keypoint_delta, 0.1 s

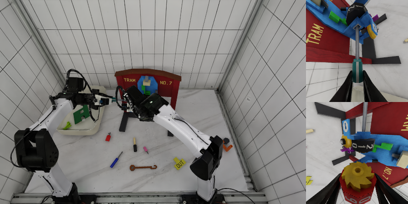R -16 604 477, 8 72 69, 6 -69 72, 70. L -232 654 569, 75 50 43, -8 71 -70, 22. Camera 880, 0 76 64, 100 0 0

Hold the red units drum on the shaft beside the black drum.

R496504507498470532494526472 L500500500501485515498516485
